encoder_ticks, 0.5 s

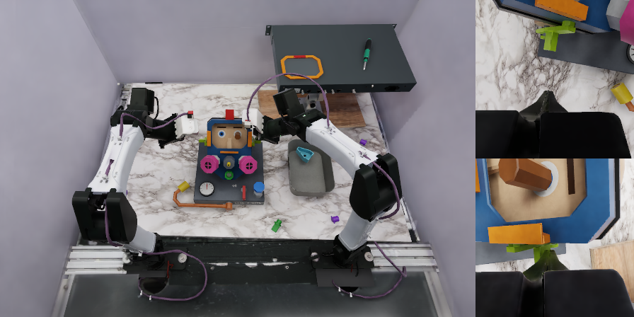R joints 28 101 84 -34 -29 -54, 369 -37 165, 24 69 -68, 96 -7 27, 0. L joints -2 86 79 -56 39 76, 345 219 202, 33 -62 -71, -94 -14 -31, 0. Camera -164 42 956, 49 -1 -87, -1 -100 1
2371,3195,3000,1663,1714,1435,0,2021,3026,2946,1412,2490,2918,0

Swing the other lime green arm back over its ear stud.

2370,3199,3008,1645,1717,1441,0,2021,3026,2946,1412,2490,2918,0
